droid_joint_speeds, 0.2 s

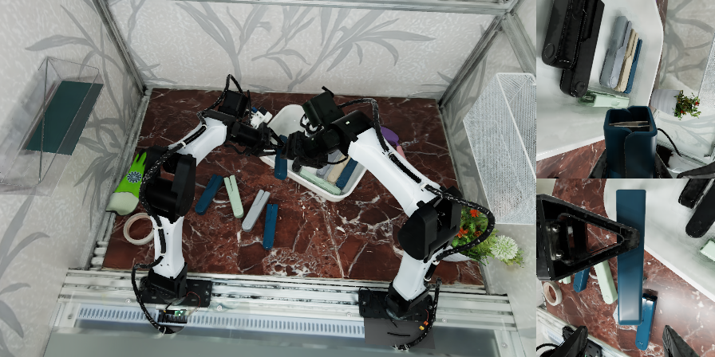R joints 36 108 103 -59 -18 42, 337 0 200, 16 50 -85, 1 -86 -50, 55. L joints -17 117 90 -35 56 -33, 405 36 142, 1 -87 -50, 0 -50 87, 29. Camera -134 45 950, 47 2 -88, 6 -100 1

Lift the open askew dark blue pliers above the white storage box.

[-0.01, 0.02, 0.02, -0.04, -0.01, -0.06, 0.41, 0.01, -0.04, -0.04, -0.01, 0.01, 0.02, 0.81]
